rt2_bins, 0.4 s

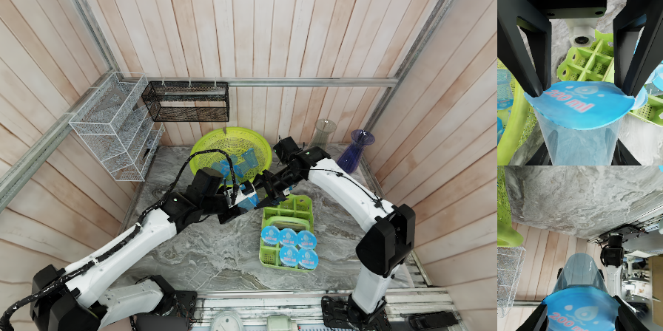R 279 29 230, -26 76 -60, -91 -40 -12, 57. L 265 69 208, 39 -63 -67, -90 -40 -14, 45. Camera -51 28 799, 63 4 -77, 6 -100 0

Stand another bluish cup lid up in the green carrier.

0 127 127 127 126 129 128 213 129 128 128 128 128 130 235
